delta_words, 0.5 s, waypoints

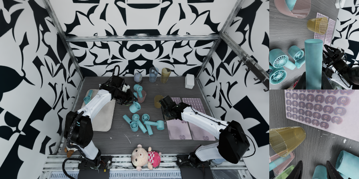R 218 779 415, 0 88 48, 20 47 -86, 39. L 4 684 451, 75 65 11, 64 -76 12, 22. Camera 887, 0 78 62, 100 0 0

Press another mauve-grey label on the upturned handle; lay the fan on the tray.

R right 66 down 41 near 7 tipnear 25 cw 7 tipleft 1 close 1 L right 19 up 5 near 8 tipaway 23 cw 18 tipright 6 close 11
